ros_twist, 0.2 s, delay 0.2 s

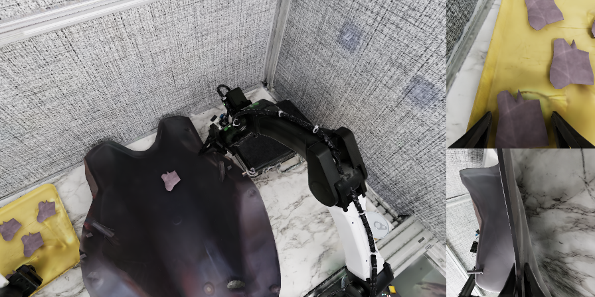R 515 -141 111, 18 80 -57, -39 -47 -79, 8. L 476 454 16, 64 17 -75, 26 -96 0, 65. Camera 152 -2 752, 46 -27 -85, -51 -86 -1

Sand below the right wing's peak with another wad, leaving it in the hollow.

right_twist: {linear: {x: 0.000, y: 0.000, z: 0.000}, angular: {x: 0.00, y: 0.00, z: 0.00}}
right_gripper: {position: 0.001}
left_twist: {linear: {x: 0.004, y: -0.070, z: 0.148}, angular: {x: -0.16, y: -0.07, z: 0.03}}
left_gripper: {position: 0.011}
